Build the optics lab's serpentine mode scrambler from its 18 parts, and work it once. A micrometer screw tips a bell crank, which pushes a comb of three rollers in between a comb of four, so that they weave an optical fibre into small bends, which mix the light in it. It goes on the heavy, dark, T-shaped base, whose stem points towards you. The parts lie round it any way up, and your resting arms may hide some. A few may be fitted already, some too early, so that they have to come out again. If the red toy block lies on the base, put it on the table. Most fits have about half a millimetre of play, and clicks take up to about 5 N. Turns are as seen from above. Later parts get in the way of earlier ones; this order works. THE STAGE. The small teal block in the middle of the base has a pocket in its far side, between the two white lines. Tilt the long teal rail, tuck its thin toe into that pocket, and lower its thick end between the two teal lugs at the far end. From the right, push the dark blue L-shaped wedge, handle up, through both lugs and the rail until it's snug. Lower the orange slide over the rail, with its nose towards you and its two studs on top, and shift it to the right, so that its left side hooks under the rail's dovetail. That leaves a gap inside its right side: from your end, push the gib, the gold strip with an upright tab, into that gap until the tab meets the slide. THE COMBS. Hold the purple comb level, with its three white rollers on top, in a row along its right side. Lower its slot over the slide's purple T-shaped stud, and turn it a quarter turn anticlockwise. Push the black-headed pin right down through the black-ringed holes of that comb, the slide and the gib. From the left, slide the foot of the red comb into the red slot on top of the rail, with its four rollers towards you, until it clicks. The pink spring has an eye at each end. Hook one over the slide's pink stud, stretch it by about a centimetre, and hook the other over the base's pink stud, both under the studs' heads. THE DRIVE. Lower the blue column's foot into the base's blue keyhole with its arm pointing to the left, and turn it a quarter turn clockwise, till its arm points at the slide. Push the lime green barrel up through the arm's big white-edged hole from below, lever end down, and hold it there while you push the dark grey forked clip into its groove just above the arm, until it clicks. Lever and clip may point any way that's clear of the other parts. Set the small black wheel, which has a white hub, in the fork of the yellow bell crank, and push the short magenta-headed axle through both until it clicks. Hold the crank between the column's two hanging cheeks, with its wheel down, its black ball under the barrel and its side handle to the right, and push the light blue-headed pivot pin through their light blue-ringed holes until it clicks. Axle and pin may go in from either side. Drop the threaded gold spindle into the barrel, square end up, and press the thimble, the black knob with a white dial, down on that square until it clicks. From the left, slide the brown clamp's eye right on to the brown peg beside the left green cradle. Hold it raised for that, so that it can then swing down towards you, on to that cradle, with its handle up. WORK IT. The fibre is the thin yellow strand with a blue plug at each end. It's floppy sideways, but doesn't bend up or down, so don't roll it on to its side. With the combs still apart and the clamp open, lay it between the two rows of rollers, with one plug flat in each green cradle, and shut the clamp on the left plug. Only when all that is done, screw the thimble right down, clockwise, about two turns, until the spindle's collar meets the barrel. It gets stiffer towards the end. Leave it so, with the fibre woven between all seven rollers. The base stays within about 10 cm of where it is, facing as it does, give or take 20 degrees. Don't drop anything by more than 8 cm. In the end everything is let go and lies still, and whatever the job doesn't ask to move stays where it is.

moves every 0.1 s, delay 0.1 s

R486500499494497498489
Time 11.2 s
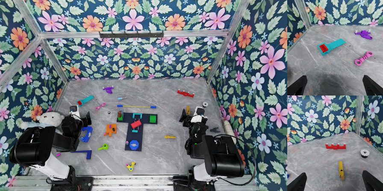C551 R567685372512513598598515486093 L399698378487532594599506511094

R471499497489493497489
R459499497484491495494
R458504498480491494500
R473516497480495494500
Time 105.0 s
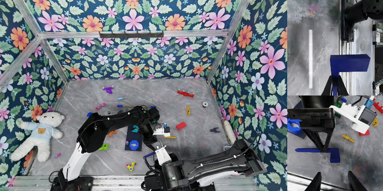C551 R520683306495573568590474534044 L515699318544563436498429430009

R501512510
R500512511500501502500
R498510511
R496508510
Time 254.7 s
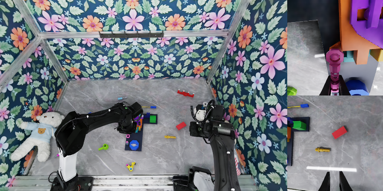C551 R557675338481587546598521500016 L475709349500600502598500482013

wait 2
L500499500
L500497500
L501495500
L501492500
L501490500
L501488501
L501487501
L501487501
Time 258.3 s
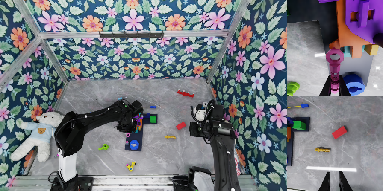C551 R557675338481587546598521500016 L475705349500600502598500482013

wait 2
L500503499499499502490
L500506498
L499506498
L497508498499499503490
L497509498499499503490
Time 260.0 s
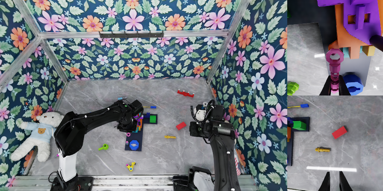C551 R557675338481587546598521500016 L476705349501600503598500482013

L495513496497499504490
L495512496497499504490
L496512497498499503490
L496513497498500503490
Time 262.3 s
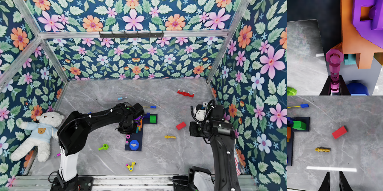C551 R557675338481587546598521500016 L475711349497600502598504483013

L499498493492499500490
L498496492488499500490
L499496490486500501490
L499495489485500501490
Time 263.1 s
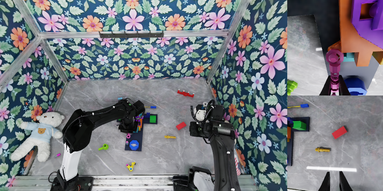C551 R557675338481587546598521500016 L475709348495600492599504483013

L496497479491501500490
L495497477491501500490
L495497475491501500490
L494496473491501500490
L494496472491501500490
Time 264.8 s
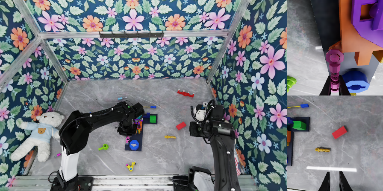C551 R557675338481587546598521500016 L474709343496599489598502482013

L496497488494500501490
L496497488494500501490
L497497488495500501490
L496497488495500501490
L496497488495500501490
L496498488495500501490
L496499489495500502490
hold
L500502504
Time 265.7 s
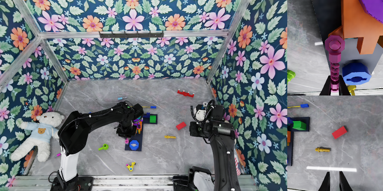C551 R557675338481587546598521500016 L474708339496598483598501482013

L500502505
L500502505
L500502505
L500502504
L500502504
L500502504
L500502505
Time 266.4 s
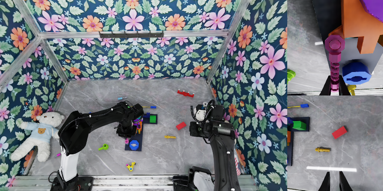C551 R557675338481587546598521500016 L474708339496598483598501482013

L500502504
L500502504
L500502503
L500502503
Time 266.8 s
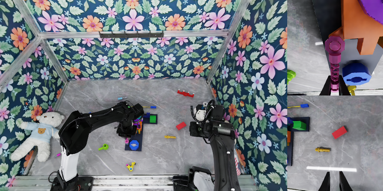C551 R557675338481587546598521500016 L474708339495598483598502482013

L500502502
L500502501502500499490
hold
hold
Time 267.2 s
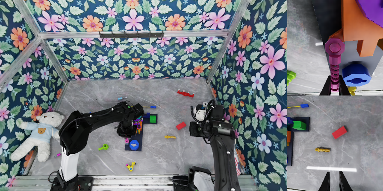C551 R557675338481587546598521500016 L474708340495599485598502482013

L499502497502500499490
L499502496504500498490
L499503496505500499490
L500504497506500499490
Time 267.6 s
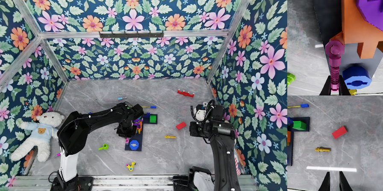C551 R557675338481587546598521500016 L473709340496599489598502482013

L500503499506500499490
L501504499506500498490
L501503499506500498490
L501503500505500498490
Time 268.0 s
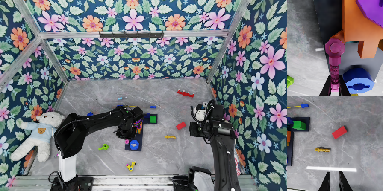C551 R557675338481587546598521500016 L473710340497600496598502482013

L501502500505500498490
L501502500505500498490
L501501499504500498490
hold
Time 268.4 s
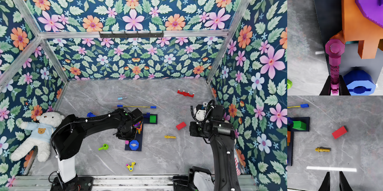C551 R557675338481587546598521500016 L473711340498600501598502482013

hold
hold
hold
R500500499500500500524 L501501499501501500516
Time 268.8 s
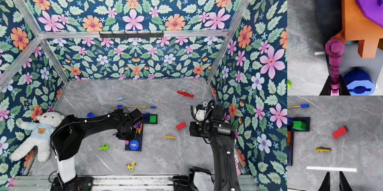C551 R557675338481587546598521500016 L473711340498600501598502483013

R500500500500500500524 L501501499501501500516
R499500500500500500512 L501500500501501500513
L506496506503500497500
L507495511504500496500
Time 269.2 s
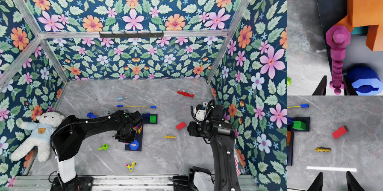C551 R557675338481587546598521500039 L472712336495600497598504481028

L508495511504500496500
L508495510504500496500
L508495509504500496500
L507495508503500497500
L506496508503500497500
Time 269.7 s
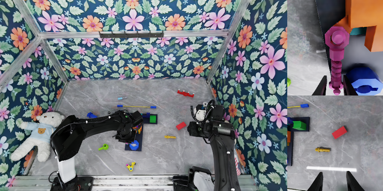C551 R557675338481587546598521500039 L472712337496600498598504481028

R502502513500502499500 L504493508502499498500
R504504526500504498500 L503491508
R505507540501505497500 L503489506
R507506548502507496500 L500490501
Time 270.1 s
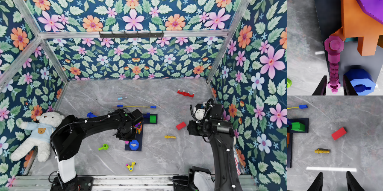C551 R558678342482588543598521498039 L475709341499600502598501483028

R509503552504508496500 L496492497
R510499554507508495500 L494489494497500502500
R510499556507508495500 L494484493497500502500
R509502555506508495500 L494481493498500502500
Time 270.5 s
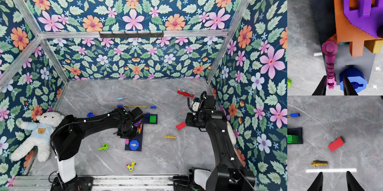C551 R559682356488589543598518491039 L476707341500600502598501483028

R509504555506508495500 L488475493499499501500
R508504554506508495500 L482469494500499499500
R508505554505508495500 L478464496501499498500
R508505554505508495500 L468466498504498496500
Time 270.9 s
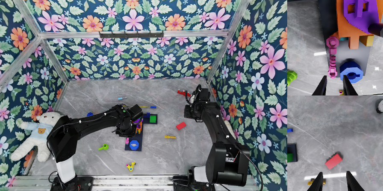C551 R561686370494589545598514485039 L473699342502600505599498484028

R509507554505508495500 L461472496505499495500
R508508552505508495500 L455478494506499494500
R508509551505508495500 L455481496507500493500
R508510551504508495500 L458483499508501492500
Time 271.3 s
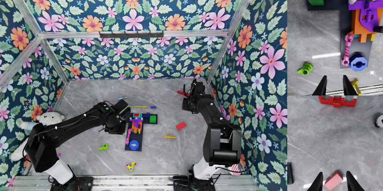C551 R563691385501589546597510479039 L460689342509599512599492489028

R508511551504508495500 L461485500508501491500
R508512550504508495500 L462486500509502491500
R507514548503508495500 L463487500509502490500
R507515547503508495500 L464488500509503490500
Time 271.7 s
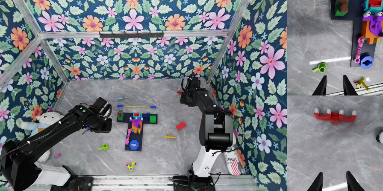C551 R565695399507588547596507472039 L445683344517596524598484492028

R507516547503508495500 L464489500510504490500
R507517544502508495500 L466490499510505490500
R506517539502507495500 L470491498510505490500
R505512527501505496500 L483494498507506492500
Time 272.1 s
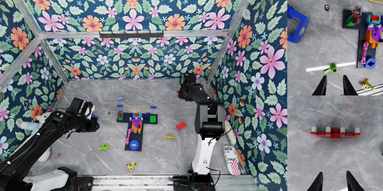C551 R567701413513587548594504466039 L431678345525590535597476494028

R505513519501504497500 L489496498507507493500
R506513516501503498500 L491498498506507493500
R506515515501503498500 L489499498505506494500
R507516514500503498500 L491498499505506494500
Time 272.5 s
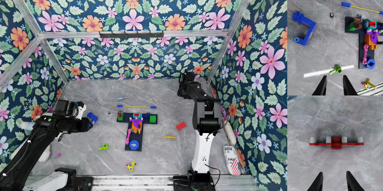C551 R568704417515587548593504464039 L424676345530586541595471493028

R507512512500503498500 L498499498504506495500
R506507510501502498500 L499501497503506495500
R505504507 L500501497503505495500
R505504506 L498501498503504496500
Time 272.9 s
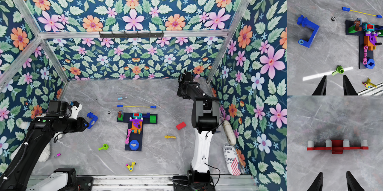C551 R568706418516587547593503463039 L421675346533584543594468490028

R505504506 L498501498503504496500
R505504505 L498501498504504496500
R504504505 L500501497503504496500
R502503503 L503502497502504496500
